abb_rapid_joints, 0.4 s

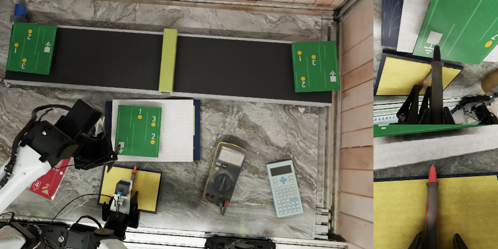R joints 85 118 73 -48 41 94, 142 27 27, 63 -11 -77, -15 -99 3, 32. L joints -31 101 78 -64 26 -55, 244 69 123, -18 -40 -90, 41 -86 30, 12. Camera 252 -144 981, 11 2 -99, 7 -100 -1
T_ROB_R: MoveAbsJ [84.7,118.2,72.6,-48.0,40.7,93.6], vmax, fine, tool0;
T_ROB_R: g_MoveTo 31.6;
T_ROB_L: MoveAbsJ [-31.4,100.8,78.0,-63.6,25.8,-55.2], vmax, fine, tool0;
T_ROB_L: g_MoveTo 11.7;

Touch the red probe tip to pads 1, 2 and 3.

T_ROB_R: MoveAbsJ [83.7,118.3,72.9,-46.9,40.4,92.4], vmax, fine, tool0;
T_ROB_R: g_MoveTo 32.3;
T_ROB_L: g_MoveTo 0.0;
